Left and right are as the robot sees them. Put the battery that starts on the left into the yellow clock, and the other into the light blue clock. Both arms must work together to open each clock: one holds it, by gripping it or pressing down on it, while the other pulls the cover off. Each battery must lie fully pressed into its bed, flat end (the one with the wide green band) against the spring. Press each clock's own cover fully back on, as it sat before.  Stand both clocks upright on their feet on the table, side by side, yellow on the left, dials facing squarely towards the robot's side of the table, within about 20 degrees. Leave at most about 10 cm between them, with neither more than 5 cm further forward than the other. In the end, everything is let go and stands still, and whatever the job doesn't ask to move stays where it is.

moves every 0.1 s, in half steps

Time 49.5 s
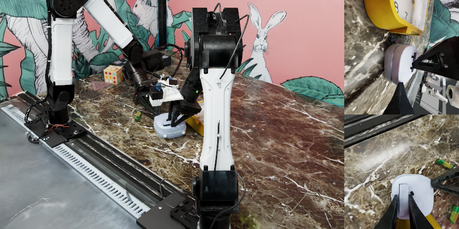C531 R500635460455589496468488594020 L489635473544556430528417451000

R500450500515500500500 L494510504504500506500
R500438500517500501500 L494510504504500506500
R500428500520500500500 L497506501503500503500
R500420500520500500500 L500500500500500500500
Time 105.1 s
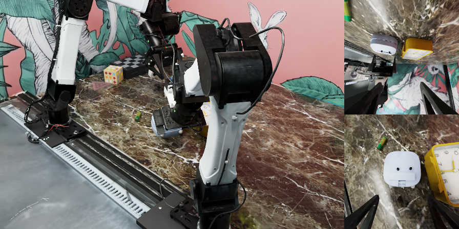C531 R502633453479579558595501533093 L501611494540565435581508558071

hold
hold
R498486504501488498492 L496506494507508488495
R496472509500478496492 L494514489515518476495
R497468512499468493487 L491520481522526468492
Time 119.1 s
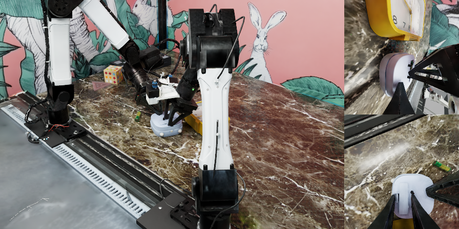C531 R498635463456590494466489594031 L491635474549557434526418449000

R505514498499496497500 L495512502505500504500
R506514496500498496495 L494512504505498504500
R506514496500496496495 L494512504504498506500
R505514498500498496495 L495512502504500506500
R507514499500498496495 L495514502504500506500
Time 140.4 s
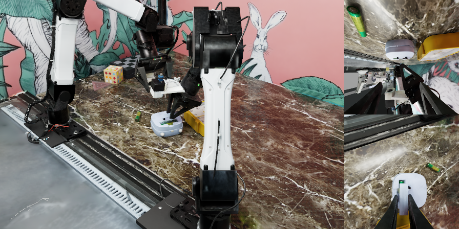C531 R499629463450586497465483592019 L491617483530565430593497537070

R494500499 L514456497499492487500
R494502498 L511458496499496487500
R497502497 L510458498501496487500
L508458497501496487500
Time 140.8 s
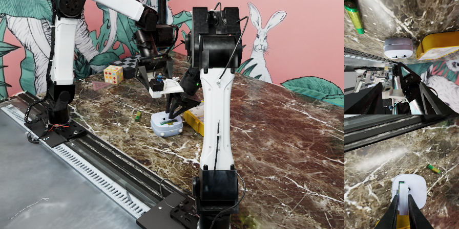C531 R499629463450586495463484592019 L492616483532564430592496539070

L507464499503498488500
L507476499501498492500
L506490501
L506498502
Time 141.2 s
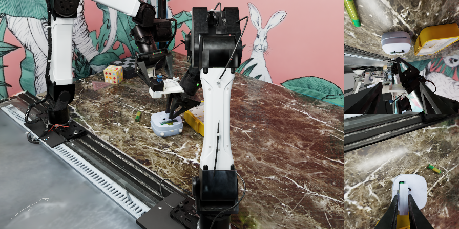C531 R499630463450586495463484592019 L492612482535563431591493540070

L504498502
L504498502
L504498502
hold
hold
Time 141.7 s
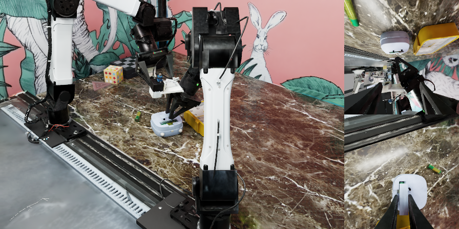C531 R499630463450586495463484592019 L493612483536563431591492540070

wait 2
R499506502497502501500
R497512501496502500500
R496518500494502499500
R494518498491504501500
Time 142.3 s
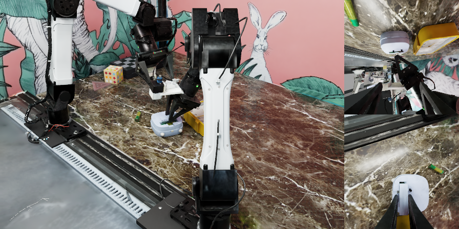C531 R498631462450586493463486592019 L493612483536563431591492540070

R496512500494504499500
R497508501496504500500
R499508502
R500510500496504500500
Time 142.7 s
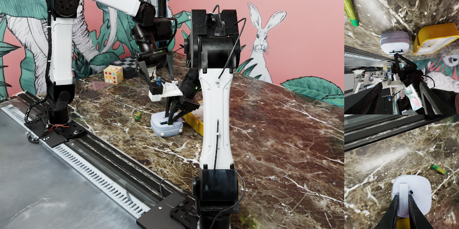C531 R498633462450586491463488592019 L493612483536563431591492540070

R500512500496504500500
R499512502494504499500
R499512502496504500500
R500510500
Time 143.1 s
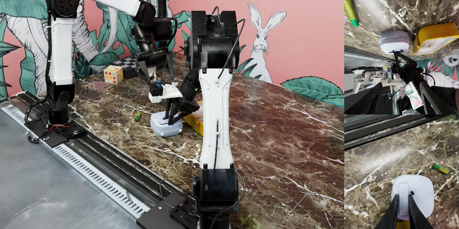C531 R498635463450586490463489592019 L493612483536563431591492540070

R498506499
R498506499
R498506499
R498506499
R498506499
R499506497
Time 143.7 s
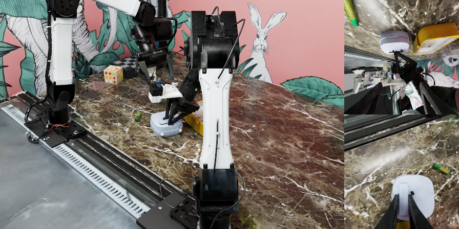C531 R498635463450586490464490593019 L493612483536563431591492540070

R500506500
R501506498
R501504498
R501504498
R501504498
R499504497
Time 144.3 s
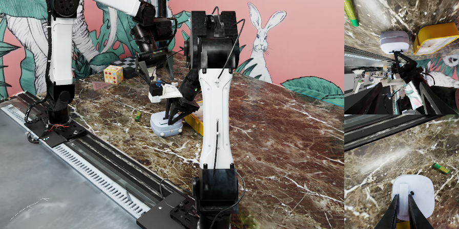C531 R498635463450586490465490593019 L493612483536563431591492540070

R501504498
R501504498
R503504499
R503504499
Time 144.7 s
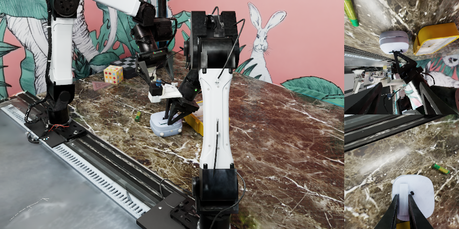C531 R498635463449586490465490593019 L493612483536563431591492540070

R503504499499500497514
R503504499499500497509
R503504499
R504504500
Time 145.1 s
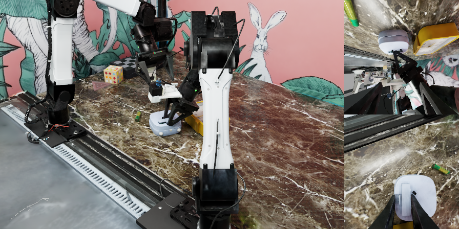C531 R497635463449585490465490593029 L493612483536563431591492540070

R504504500
R504504500
R503504499
R503492499501500498500
R503484499505500498500
R503474499507500499500
R503466499510500498500
R502466501504500486500
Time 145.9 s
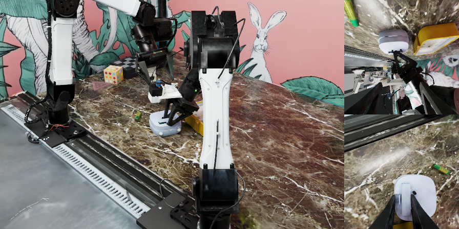C531 R497635463450586491465489593029 L493612483536563431591492540070

R501466503498500475500
R498464504493500466500
R500466504489502465500
R500472500491504476500
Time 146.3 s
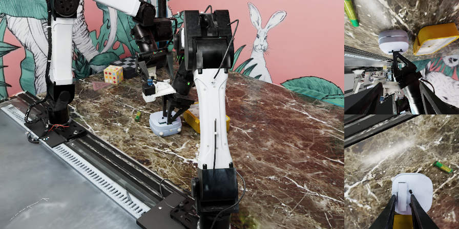C531 R497633464466593489462497593029 L493612483536563431591492540070

R503478493492504488500
R504476491494504498500
R500472496
R496472498
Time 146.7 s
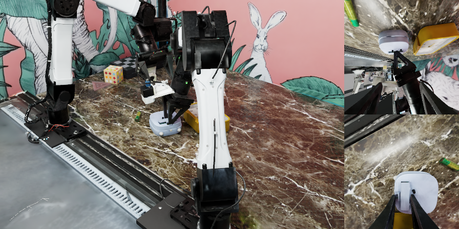C531 R498634463471595486464502593029 L493612483536563431591492540070

R496472500
R496474500
R496480500
R494484499
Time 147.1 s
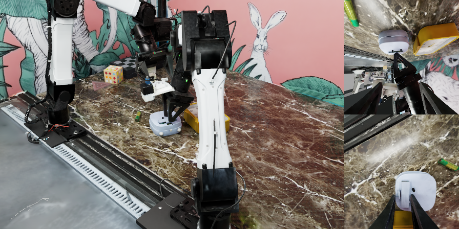C531 R498632463470594485464503593029 L493612483536563431591492540070

R493486501
R495488502
R497490503
R498492504
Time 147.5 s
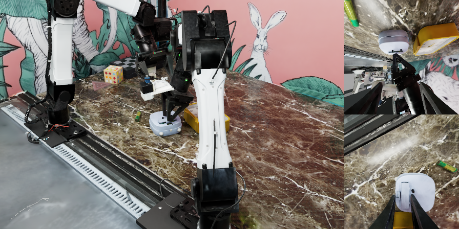C531 R497632463468594485464503593029 L493612483536563431591492540070

R499492502
R501492503
R501494503
hold
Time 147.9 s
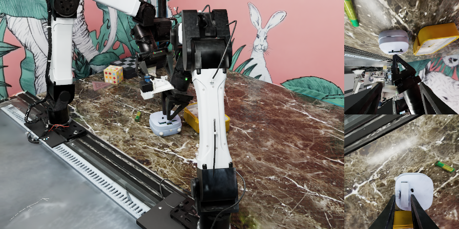C531 R497630463468594486464502593029 L493612483536563431591492540070

hold
hold
hold
R499502502501500498472
R499502502501500498472
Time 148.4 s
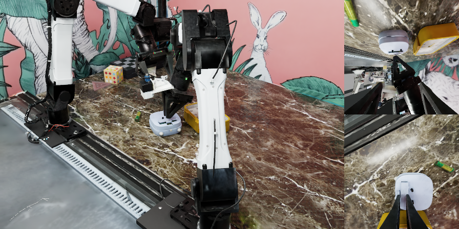C531 R497630463468594486464501593005 L493612483536563431591492540070

R502502501501500498490
R504502502
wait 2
R501508503
R503514503500498500500
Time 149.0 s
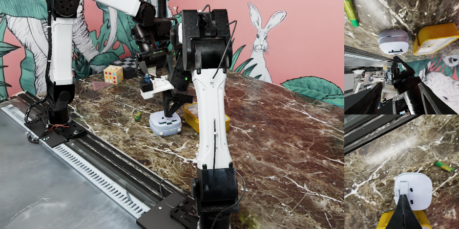C531 R497630463468594487464501593000 L493612483536563431591492540070

R503520503
R503526503
R502530501496496498500
R502534496494496498500
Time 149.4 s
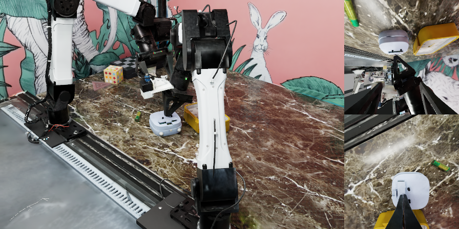C531 R497631465468594489464498593000 L493612483536563431591492540070

R502538494493496497500
R503544493491496496500
R504548491491496496500
R505552489489496495500
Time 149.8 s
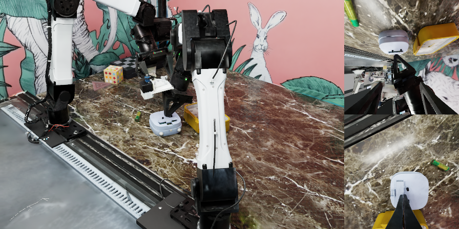C531 R497631465468594490464498593000 L493612483536563431591492540070

R506548487489496495500
R507542490489498495500
R507538490491498496500
R505538489490498498500
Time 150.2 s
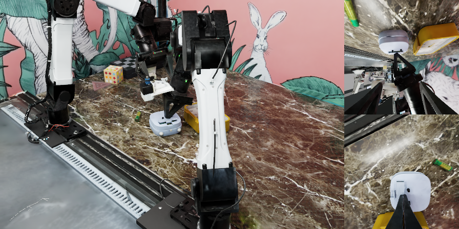C531 R497633465468594490464498593000 L493612483536563431591492540070

R505538489490498498500
R505536489490498498500
R504532491490498498500
R502524490493498497500
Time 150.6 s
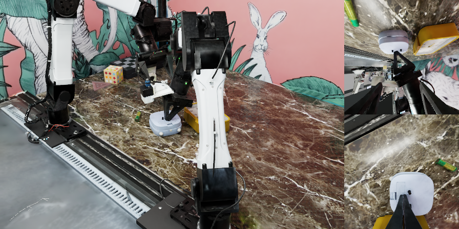C531 R497635465469594488463499593000 L493612483536563431591492540070

R502520490493498497500
R504520491493498497500
R506518492493498497500
R504520491493498497500
R504518491493498497500
R504520491493500497500
R506518492493500497500
R506518492494500498500
R504518491493500497500
R504518491493500497500
R502510494496500498500 L493496501498494504500
R501502498500500500500 L485490504497486507500
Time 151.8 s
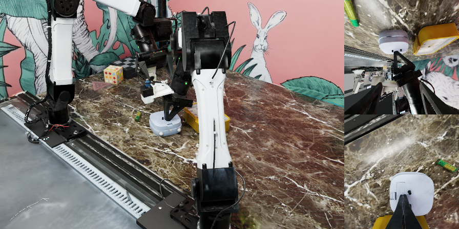C531 R497635465469594488463499593000 L493612483536563431591492541070

R501494498 L478484506495480511500
R501486498503500499500 L472480505495474511500
R501476498506500501500 L468478504494472513500
R501464498511500500500 L468480504494472513500
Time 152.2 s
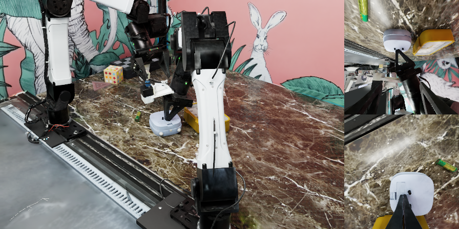C531 R497635465468594488463499593000 L490609484540564434586498550070

R501452498513500501500 L471482507494472515500
R501442498514500502500 L471484507494472515500
R501436503517500501500 L477490503495480511500
R500430504519500502500 L481494498496486509500
